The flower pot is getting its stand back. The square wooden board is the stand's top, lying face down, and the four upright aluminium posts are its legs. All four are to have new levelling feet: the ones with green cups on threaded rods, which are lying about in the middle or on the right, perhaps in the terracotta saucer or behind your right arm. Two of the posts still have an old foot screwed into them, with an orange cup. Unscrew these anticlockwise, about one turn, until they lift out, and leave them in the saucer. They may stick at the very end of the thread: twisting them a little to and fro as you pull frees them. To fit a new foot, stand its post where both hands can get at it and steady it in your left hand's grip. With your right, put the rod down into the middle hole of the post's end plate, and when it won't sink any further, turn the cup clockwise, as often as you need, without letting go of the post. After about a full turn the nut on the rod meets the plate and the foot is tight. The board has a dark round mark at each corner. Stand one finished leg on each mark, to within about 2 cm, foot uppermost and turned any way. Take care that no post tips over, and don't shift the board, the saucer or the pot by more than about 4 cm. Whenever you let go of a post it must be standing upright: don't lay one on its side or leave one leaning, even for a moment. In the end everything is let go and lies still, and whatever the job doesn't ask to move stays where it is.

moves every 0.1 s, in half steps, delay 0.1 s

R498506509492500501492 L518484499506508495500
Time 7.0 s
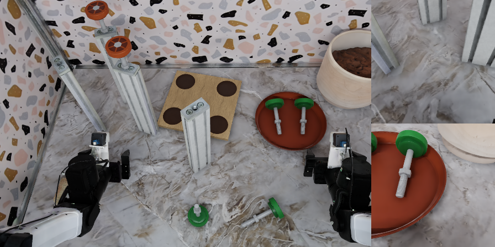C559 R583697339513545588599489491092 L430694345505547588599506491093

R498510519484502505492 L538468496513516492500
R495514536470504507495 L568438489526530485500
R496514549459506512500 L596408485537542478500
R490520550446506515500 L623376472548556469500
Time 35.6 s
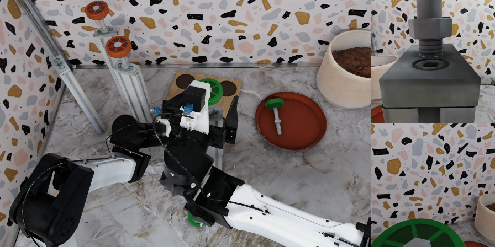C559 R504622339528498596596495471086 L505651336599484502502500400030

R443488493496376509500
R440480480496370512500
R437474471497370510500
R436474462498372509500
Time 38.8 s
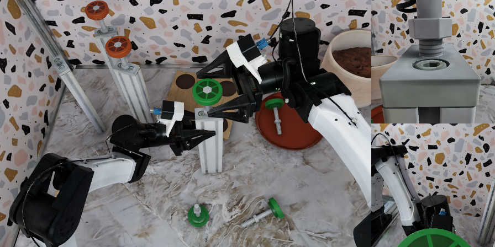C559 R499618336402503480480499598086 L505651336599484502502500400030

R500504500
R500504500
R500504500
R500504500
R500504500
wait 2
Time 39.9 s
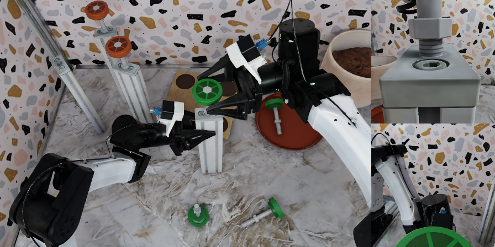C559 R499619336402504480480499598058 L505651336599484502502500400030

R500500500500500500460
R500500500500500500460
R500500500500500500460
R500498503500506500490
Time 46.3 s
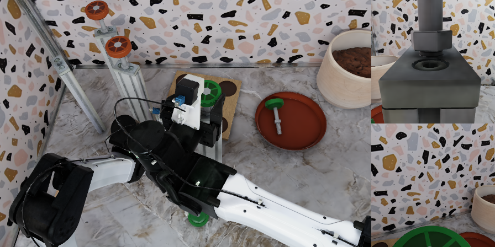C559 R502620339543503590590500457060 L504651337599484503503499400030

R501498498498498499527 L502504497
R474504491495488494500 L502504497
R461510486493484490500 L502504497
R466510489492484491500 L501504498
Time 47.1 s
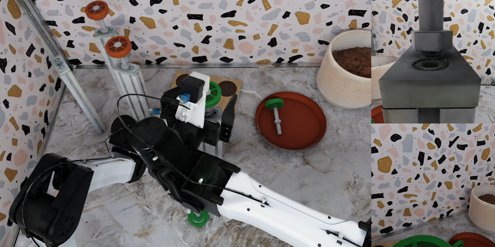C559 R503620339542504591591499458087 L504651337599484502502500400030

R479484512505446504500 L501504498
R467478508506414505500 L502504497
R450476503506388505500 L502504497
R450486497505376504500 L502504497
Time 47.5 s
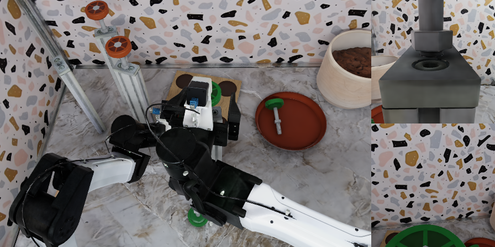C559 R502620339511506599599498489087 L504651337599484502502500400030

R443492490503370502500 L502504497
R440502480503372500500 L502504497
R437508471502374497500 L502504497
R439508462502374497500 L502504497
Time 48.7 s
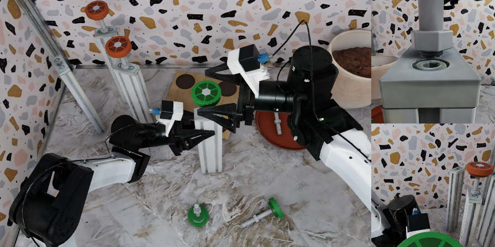C559 R499618336400504505505499600087 L504651337599484502502500400030

R504518481494440501500 L501504498
R504522491493466500500 L502504497
R503516502496480499500 L501504498
R504516508496490499500 L502504497
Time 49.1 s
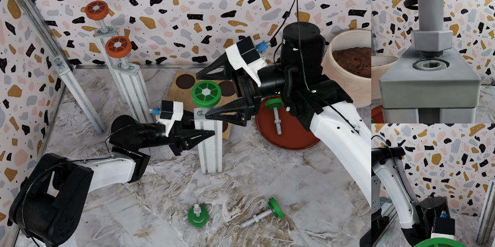C559 R499617334402504482482498598087 L504651337599484502502500400030

R504518515496494499500 L501504498
R502520517496496499500 L501504498
R502520517494498498500 L502504497
R502520514494498498500 L501504498
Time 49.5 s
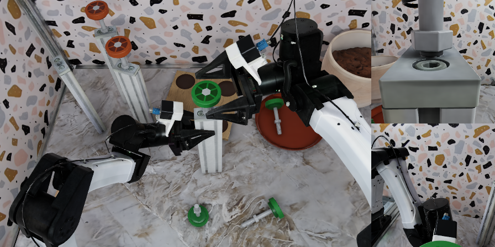C559 R499617334402504481481497598087 L504651337599484502502500400030

R503520512494498498500 L501504498
R504522515493498500500 L502504497
R504522515493498500500 L502504497
R502518514 L501504498
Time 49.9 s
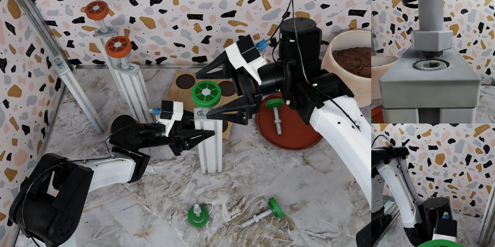C559 R499618335402504481481498598087 L504651337599484502502500400030

R501512508 L502504497
R500504500 L501504498
L501504498
L502504497
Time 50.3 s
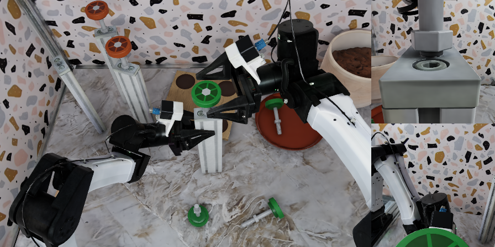C559 R499619336402504480480500598087 L504651337599484502502500400030

L501504498
L501504498
L502504497
R500502500500500500460 L502504497
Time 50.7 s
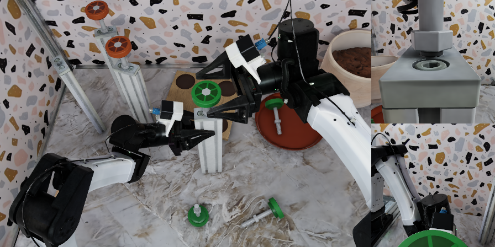C559 R499619336402504480480500598087 L504651337599484502502500400030

R501500498500500500460 L501504498
R501500498500500500460 L502504497
R501500498500500500460 L501504498
R500500500500500500460 L501504498
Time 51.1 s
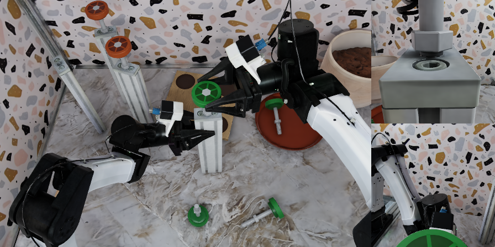C559 R499619336402504480480500598057 L504651336599484502502500400030

R500500500500500500460 L501504498
R499498502501508498490 L501504498
R498496506503514500490 L501504498
R496492512502536501490 L501504498
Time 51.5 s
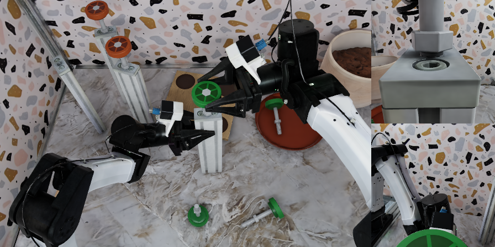C559 R499619336402504481481499598057 L504651336599484502502500400030

R494486521503554502490
R502486537499588504490
R510486557496616505490 L499504504
R522492561495632504490 L501504506
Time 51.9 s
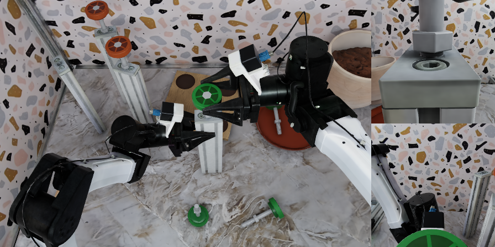C559 R499619335401504511511498599058 L504651335599484500500501400030

R531500563493636502490 L501504506
R537502558493634502490 L501504506
R543504552493630502490 L499504504
R551504546495628504490 L500504503
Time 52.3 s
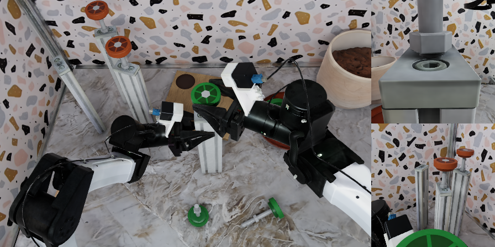C559 R499619337422505562562498578058 L504651336599484501501500400030

R555504536495626504490 L503504500
R561504525496628505490 L504504498
R564504518496628505490 L504504498
R563504512496632505490 L504504498
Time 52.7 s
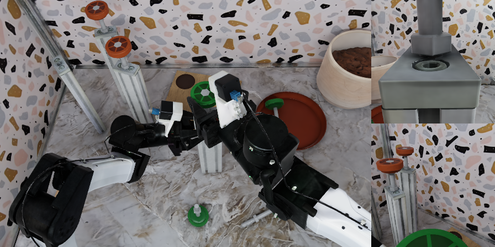C559 R500620338463504593593499537058 L504651336599484502502500400030

R564504505498634503490 L504504498
R560506497500628500490 L504504498
R555506486503622500490 L505504496
R541508488501592498490 L504504495
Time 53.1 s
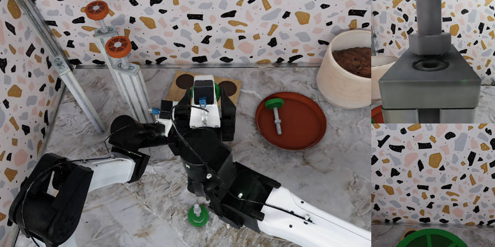C559 R500620339516504599599499484058 L504651337599484503503500400030

R529508492501566498490 L504504495
R522508494500540500490 L504504495
R515506496500528500490 L505504496
R514504498500520500490 L504504495
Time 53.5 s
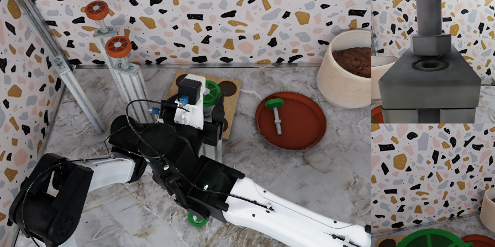C559 R501620339536504593593500464058 L504651337599484503503500400030

R511502498500516500490 L504504495
R510502497502514501490 L504504495
R511502498503514500490 L504504495
R511502498503512500490 L505504496
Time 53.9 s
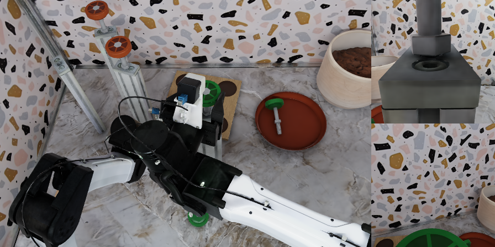C559 R501620339537505593593500463058 L504651337599484503503500400030

R510502497503512500490 L502504497
R510502497503512500490 L504504495
R511502498503512500490 L505504496
R508502499501510498490 L504504498
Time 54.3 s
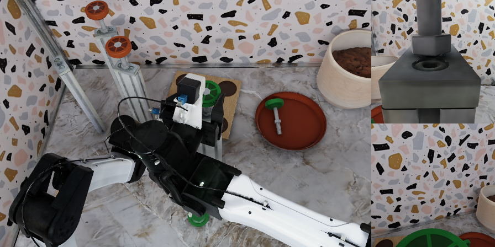C559 R501620339539504592592500461058 L504651337599484503502500400030

R507502500501508498490 L502504497
R507502500 L502504497
R507502500 L502504497
R506502502 L502504497
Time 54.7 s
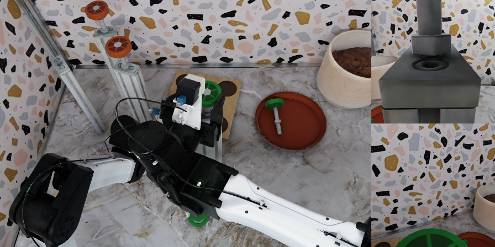C559 R501620339541503591591500459058 L504651337599484502502500400030

R506502502 L502504497
R506502502 L502504497
R504502501 L502504497
R504502501 L502504497
R504502501 L502504497
R504502501 L502504497
R504502501 L502502497
R504502501 L502504497
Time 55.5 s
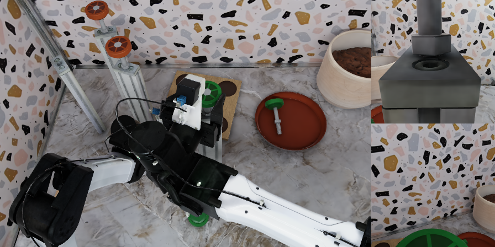C559 R501620339542503591591500458058 L504651337599484502502500400030

R504502501 L502504497
L501504498
L501504498
R502502501498500499531 L501504498
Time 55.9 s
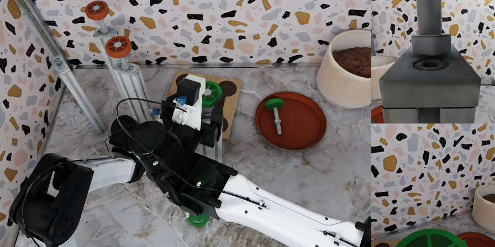C559 R501620339542503591591501458058 L504651336599484502502500400030

R502502501498500499531 L501504498
R502500501498500499527 L501504498
R481496496500490503500 L501504498
R470496493499486502500 L502502497
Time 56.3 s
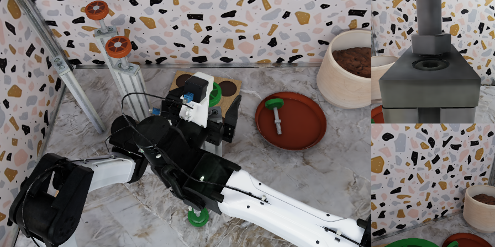C559 R506620340548503588588499452086 L504651337599484503503500400030

R472496497499486502500 L502504497
R477496498499488502500 L502504497
R480492500499484504500 L502504497
R485490504501482506500 L502504497
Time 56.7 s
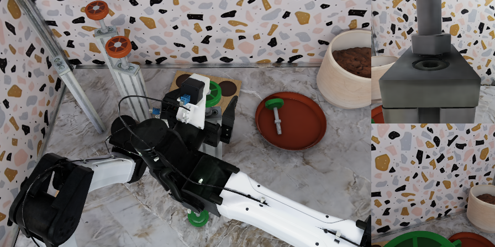C559 R503621339544503590590499456086 L504651337599484503503500400030

R485482506504462505500 L502504497
R482476507505444504500 L502504497
R470474503506410502500 L502504497
R456466499508386503500 L502504497
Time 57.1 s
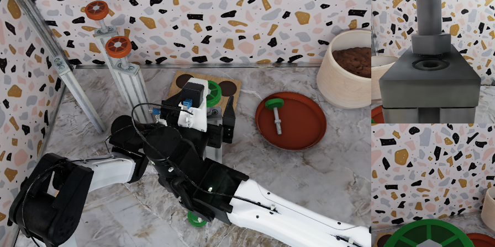C559 R501623339522506597597496478086 L504651337599484503503500400030

R460464490508374506500 L502504497
R457464480506372509500 L502504497
R456464469506378509500 L502504497
R456470462507382508500 L502504497
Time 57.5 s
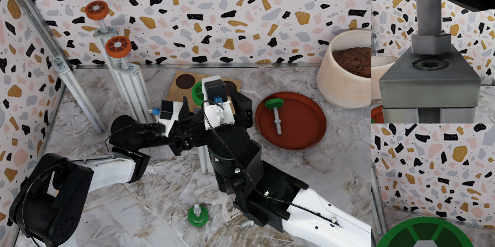C559 R501623340468509594595498532086 L504651337599484503503500400030

R464476465506404505500 L502502497
R476478469506422505500 L502504497
R482476474506446505500 L502504497
R493474480509464504500 L502504497
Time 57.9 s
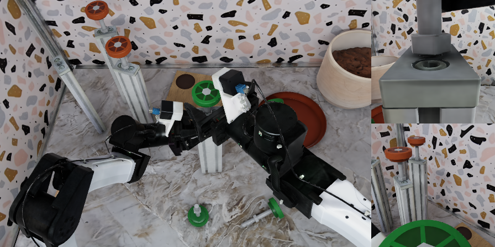C559 R499623339436510576576501565086 L504651337599484503503500400030

R500474487509480504500 L502504497
R506474495509492504500 L502504497
R510476497509498504500 L502504497
R510474497509500504500 L502504497
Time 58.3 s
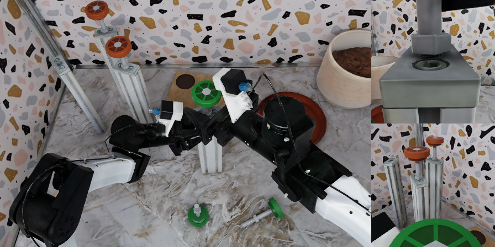C559 R499623338430509571571501570086 L504651337599484503503500400030

R510476497508500506500 L502504497
R508476499506500505500 L502504497
R508476499508500506500 L502502497
R510474500508502506500 L502504497
R508476499506502505500 L502504497
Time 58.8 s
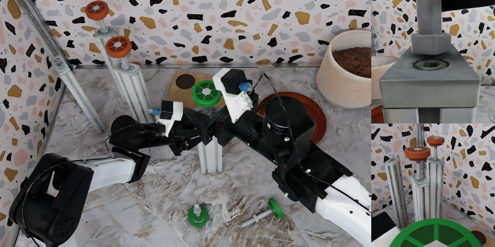C559 R499623339430509571571501570086 L504651337599484503503500400030

R505476496506500505500 L502504497
R505480496506500505500 L502504497
R504484498 L502504497
R501492498 L502504497
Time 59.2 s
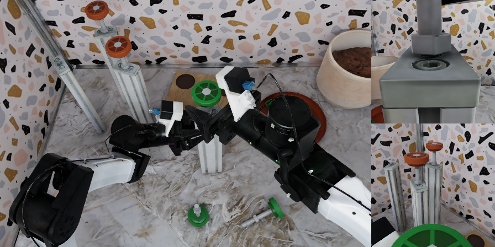C559 R500620338430505571571500570086 L504651337599484503503500400030

L502502497
R500504500 L502504497
R500506500 L502504497
R500504500 L502502497
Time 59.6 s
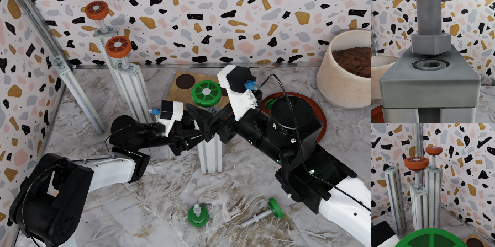C559 R500620338430505571571500570086 L504651337599484503503500400030

L502502497
L502504497
L502504497
R500502500498500499495 L502504497
R500502500498500499495 L502504497
R500502500498500499492 L502504497
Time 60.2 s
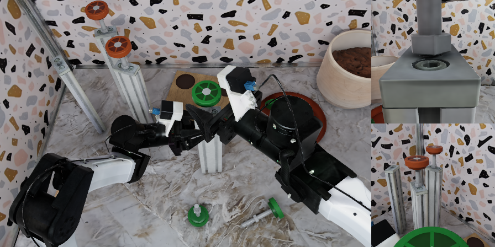C559 R500620338430505571571500570083 L504651337599484503503500400030

R500502500498500499492 L502504497
R499502502498500499492 L502504497
R500502500498500499492 L502504497
R500500500498500499492 L502502497
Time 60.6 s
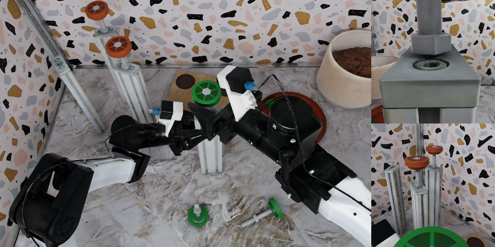C559 R500620338430505571571500570072 L504651337599484503503500400030

R500500500500500500492 L502504497
R500498500500500500492 L502504497
R499496502502500501492 L502504497
R499496502502500501492 L502504497
